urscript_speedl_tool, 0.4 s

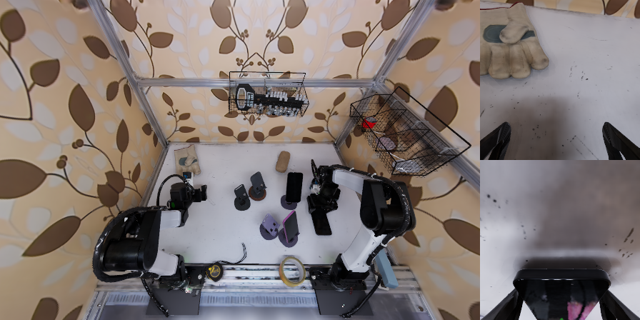R 376 787 327, 0 98 -21, 100 0 -1, 72. L -224 740 431, 11 54 83, 99 -12 -5, 93. Camera 802, 0 77 64, 100 0 0

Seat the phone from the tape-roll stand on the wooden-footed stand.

speedl(in_tool([-0.001, -0.001, 0.001, 0.00, -0.02, 0.00]), a=5) # right
rq_move(1) # right
speedl(in_tool([0.000, 0.000, 0.000, 0.00, 0.00, 0.00]), a=5) # left
rq_move(0) # left
